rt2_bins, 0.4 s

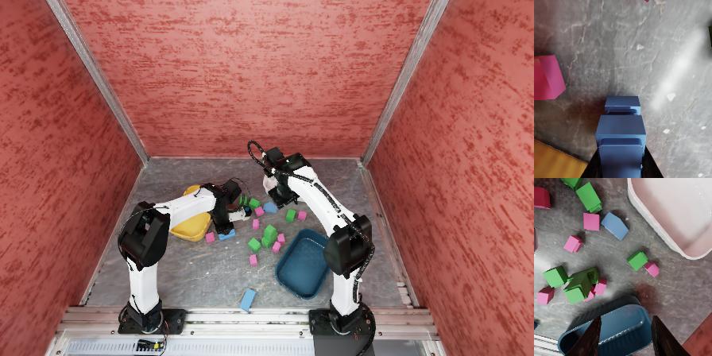R 349 -129 203, 21 -5 -98, 54 -83 15, 46. L 314 103 49, 0 0 -100, -92 -39 0, 31. Camera -114 -64 906, 63 0 -78, 0 -100 0

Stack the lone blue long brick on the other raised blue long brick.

0 128 128 128 128 128 128 134 127 129 122 130 132 128 255
